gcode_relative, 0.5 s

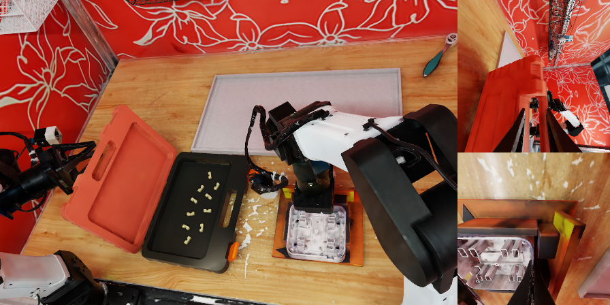R 235 -130 43, 0 -1 -100, 100 0 0, 2. L 250 309 195, 70 -71 -13, -1 -19 98, 32. Camera -92 -191 705, 53 32 -79, 19 -95 -26

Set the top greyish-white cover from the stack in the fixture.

T1 G91 G1 X2.9 Y-0.6 Z0.1 A-0.4 B-1.0 C-0.4 S0.0
T2 G91 G1 X0.6 Y0.0 Z-0.9 A0.2 B0.1 C-0.4 S32.3
